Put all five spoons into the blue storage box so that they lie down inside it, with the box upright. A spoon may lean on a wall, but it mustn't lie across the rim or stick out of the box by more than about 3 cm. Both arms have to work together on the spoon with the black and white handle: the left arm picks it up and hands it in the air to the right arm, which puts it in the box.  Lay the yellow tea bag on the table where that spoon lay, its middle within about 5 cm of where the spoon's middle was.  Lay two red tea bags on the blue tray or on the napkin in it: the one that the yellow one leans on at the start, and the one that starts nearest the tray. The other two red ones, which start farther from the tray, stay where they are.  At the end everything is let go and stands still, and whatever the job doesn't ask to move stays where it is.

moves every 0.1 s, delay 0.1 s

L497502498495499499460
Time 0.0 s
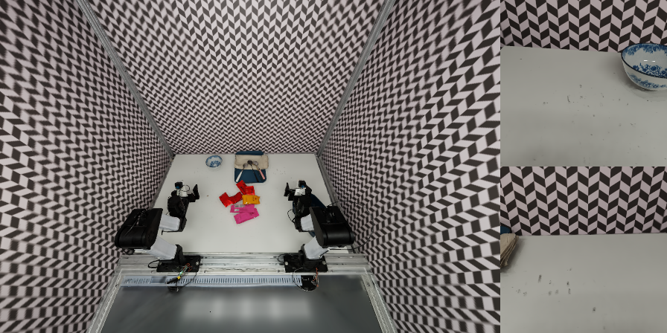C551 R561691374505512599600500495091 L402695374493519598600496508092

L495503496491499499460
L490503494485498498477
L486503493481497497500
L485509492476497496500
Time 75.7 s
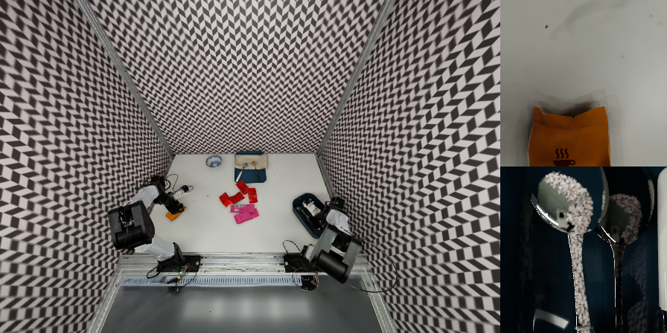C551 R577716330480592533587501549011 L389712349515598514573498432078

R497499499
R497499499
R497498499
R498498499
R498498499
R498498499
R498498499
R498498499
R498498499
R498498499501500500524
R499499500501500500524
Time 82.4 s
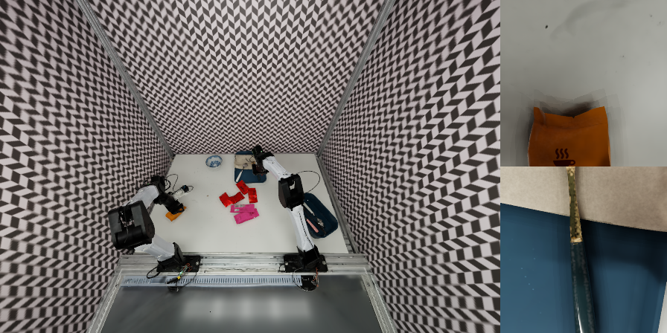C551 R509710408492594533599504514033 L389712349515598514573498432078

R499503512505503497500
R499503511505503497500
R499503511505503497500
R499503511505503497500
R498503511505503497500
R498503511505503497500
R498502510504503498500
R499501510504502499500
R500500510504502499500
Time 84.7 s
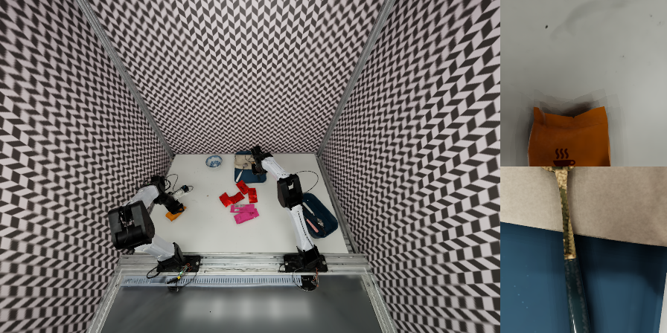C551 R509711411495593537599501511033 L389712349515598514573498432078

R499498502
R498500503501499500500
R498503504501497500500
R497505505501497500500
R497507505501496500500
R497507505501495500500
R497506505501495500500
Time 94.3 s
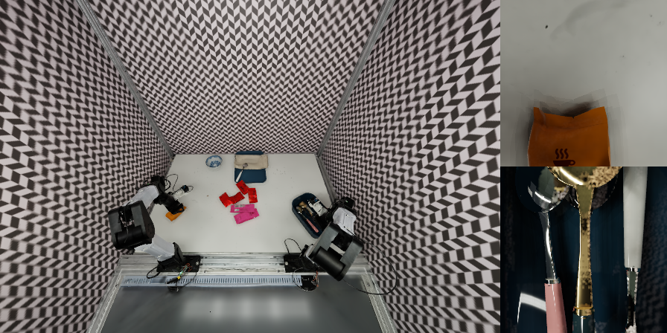C551 R583711328481593532587501549013 L389712349515598514573498432078

R493508499502499503490
R493505499502499503490
R494502500502499503490
R493500500502499503490
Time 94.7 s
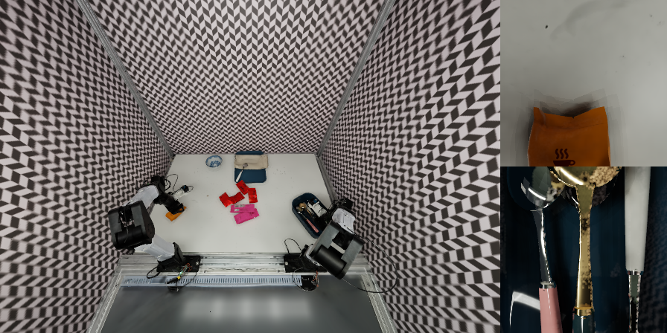C551 R583714328481593532587501549013 L389712349515598514573498432078

R493499499502499503490
R492499498501499504490
R491499498501499504490
R491500498501499504490
R491499498501499504490
R492499498501499504490
R492499497501499504490
R491499498501499504490
R491499498501499504490
R491499498501499504490
R492499498501499504490
R492499498501499504490
R492499498501499504490
R492498498501499504490
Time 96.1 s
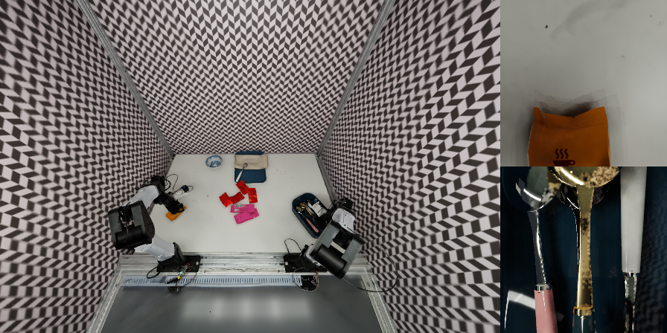C551 R583714329482593532587500549013 L389712349515598514573498432078

R492498498501499503490
R492499498501499503490
R493499497501499503490
R493499497501499503490
R493499497501499503490
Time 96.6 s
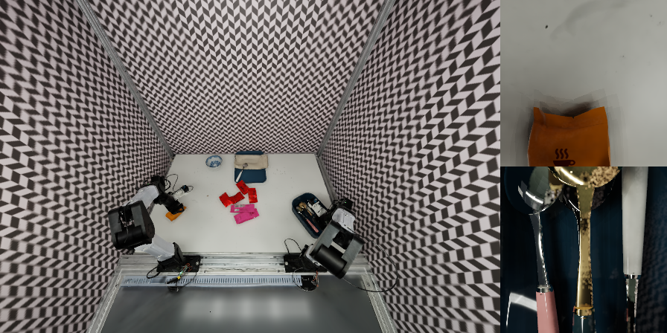C551 R583714329481592533587501549013 L389712349515598514573498432078

R493499497
R493499497
R493499497
R494499497
R494499497501499502518
R494499497501499502518
R494499497501499502515
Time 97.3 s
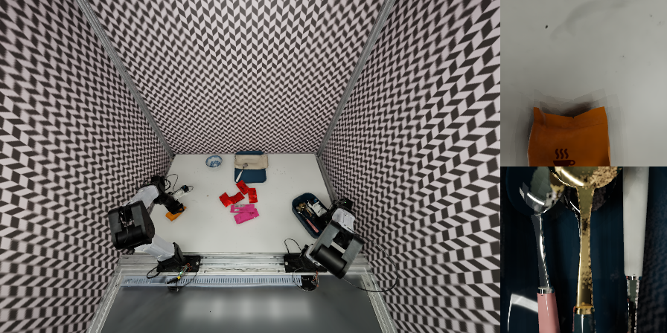C551 R583714329480592533587501549021 L389712349515598514573498432078

R494499497
R494499497
R495498498
R496485498
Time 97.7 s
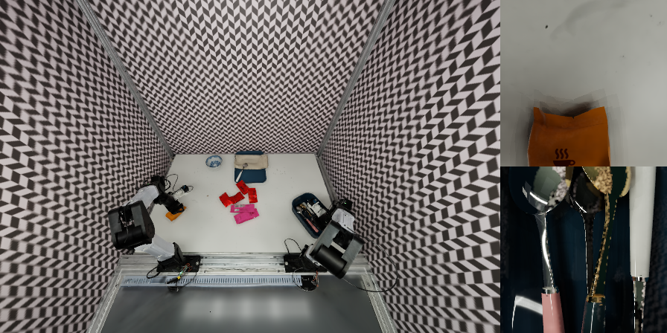C551 R582714329479592533587502550029 L389712349515598514573498432078

R497472498
R495451500
R494434504
R478437511501503503500
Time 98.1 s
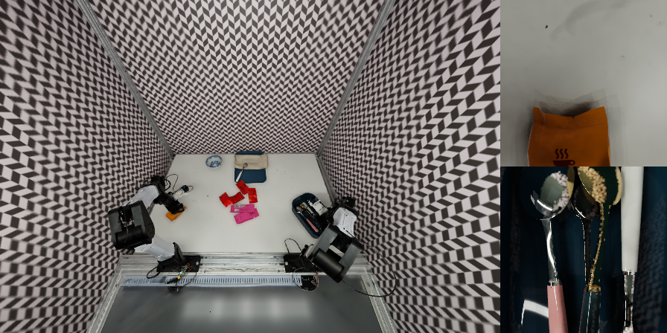C551 R583706330481592535587500550029 L389712349515598514573498432078

R461447516500506506500
R450471517498509508500
R455486518498513508500
R464495521499516505500
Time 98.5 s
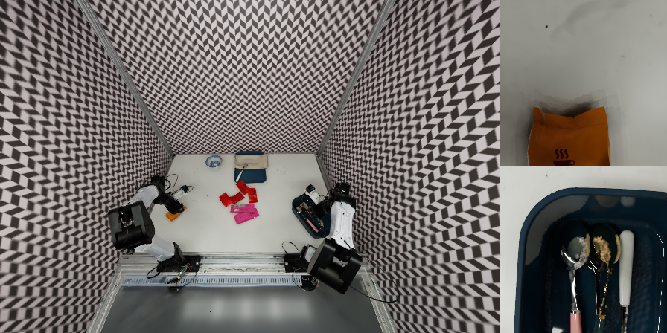C551 R572691337477590537586501551029 L389712349515598514573498432078

R481497517500515502500
R483499520502515501500
R480500523503515501500
R472501528504514501500
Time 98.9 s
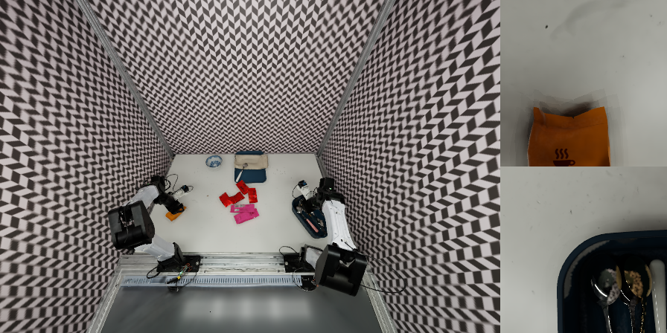C551 R562691342477590538590506543029 L389712349515598514573498432078

R482500522503512500500
R484501525503514500500
R482502527503514500500
R473501532505514500500
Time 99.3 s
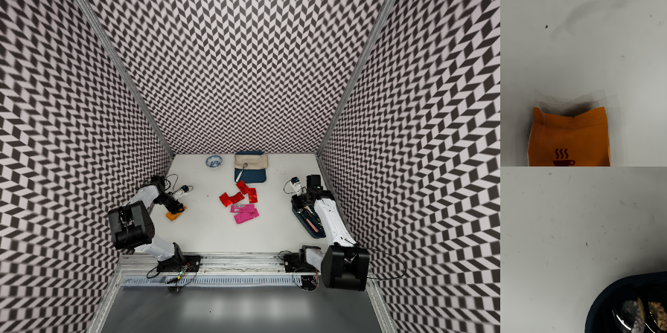C551 R553692347478589540593507536029 L389712349515598514573499432078

R482498526505512500500
R483495530507513500500
R480493533508514501500
R471493538508513501500
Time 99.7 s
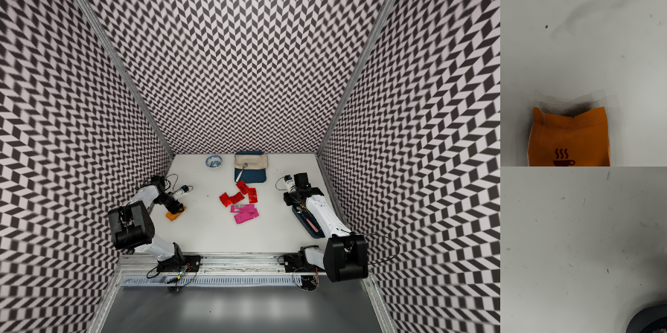C551 R544695353480589541595508529029 L389712349515598514573499432078

R479489533508511501500
R480487536509512501500
R477487537510513501500
R468489540510513502500
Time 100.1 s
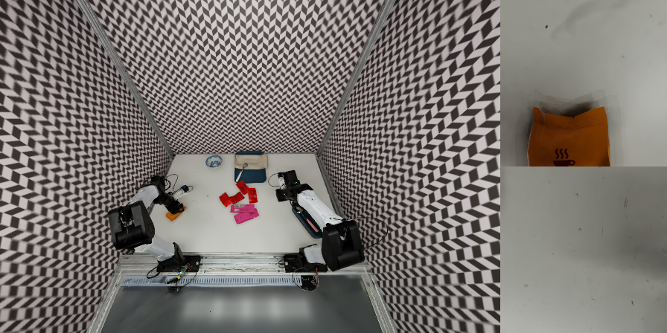C551 R536697359482589543597509523029 L389712349515598514573499432078

R477489533509511502500
R479488534509512502500
R477488536509513502500
R467489540510512502500
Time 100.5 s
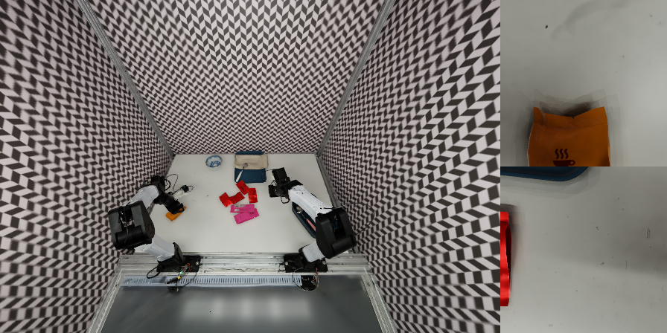C551 R527698366484587546598509516029 L389712349515598514573499432078

R476490532509510501500
R477489531509511501500
R476488534509512502500
R467489539509513502500
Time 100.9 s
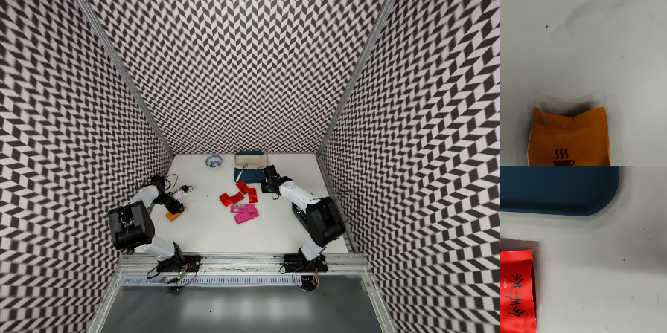C551 R517699375487586550599510508029 L389712349515598514573499432078

R475490531508510502500
R477491529508511502500
R476491531508512502500
R468491537509513502500
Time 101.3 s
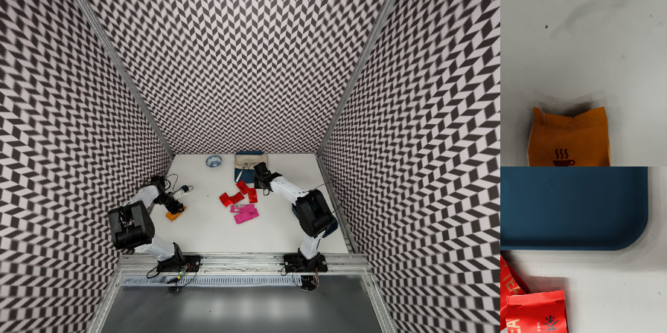C551 R509699381489584552599512503029 L389712349515598514573499432078

R475492528508510501500
R477494525507510501500
R477493527507511501500
R469492535508512501500
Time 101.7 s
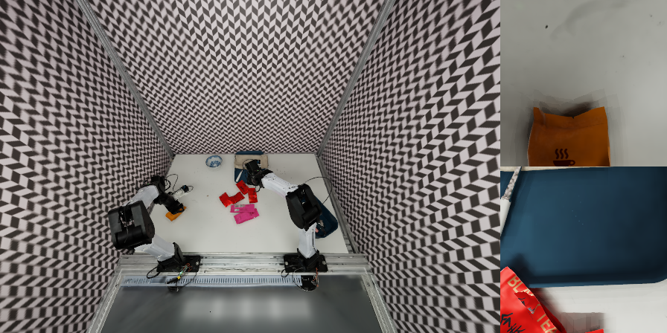C551 R500700389490582556599514496029 L389712349515598514573499432078

R477495525506510500500
R479500522505510500500
R480503523504511499500
R475503529506511500500
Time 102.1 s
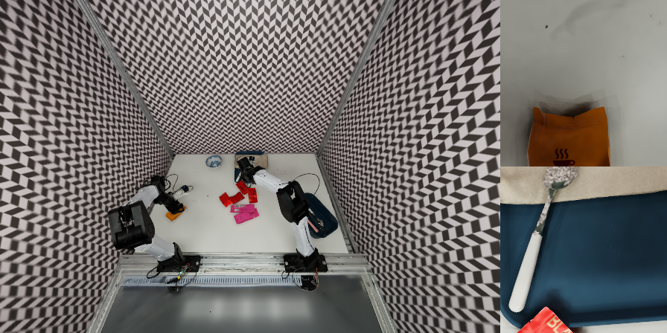C551 R491701397492580559598516490029 L389712349515598514573499432078

R480503522505509499500
R487508514504508498500
R492508513503507498500
R494508515504506498500
